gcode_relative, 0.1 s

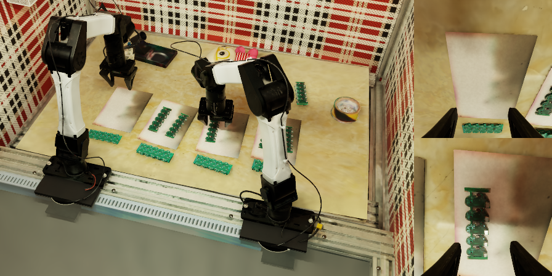R 280 -57 47, 19 2 -98, 12 -99 1, 57. L 333 290 90, -1 1 -100, 0 -100 -1, 58. Camera -705 -290 1068, 66 18 -73, 26 -97 0

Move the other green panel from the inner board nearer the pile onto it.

T1 G91 G1 X-1.9 Y1.8 Z-0.6 A-0.2 B-0.1 C-0.3 S57.7
T2 G91 G1 X0.0 Y0.0 Z0.0 A0.0 B0.0 C0.0 S57.7
